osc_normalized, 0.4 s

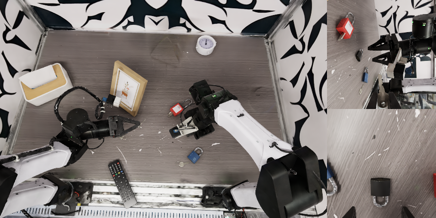R 245 -165 63, -7 16 -98, 89 45 1, 54. L 234 46 135, 22 -96 -17, -12 -20 97, 15. Camera 66 -47 777, 34 0 -94, 3 -100 1

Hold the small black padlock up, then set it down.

[0.000, 0.000, 0.000, 0.000, 0.000, 0.000, -0.15, 0.006, 0.053, 0.054, -0.091, 0.138, 0.043, 1.00]
